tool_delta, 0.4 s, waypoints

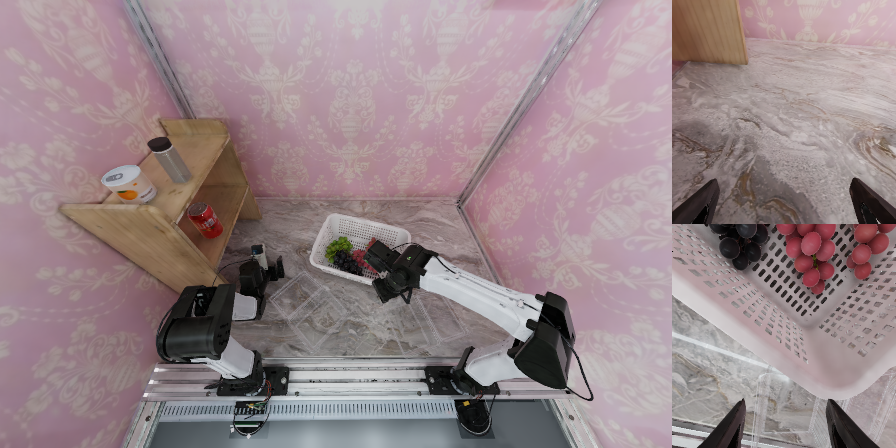R 169 665 280, 5 98 21, 90 -13 41, 59. L -262 739 426, -4 40 91, 100 -3 6, 95. Camera 798, 0 77 63, 100 0 0

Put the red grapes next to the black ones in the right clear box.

R625523517515492461518 L500500500
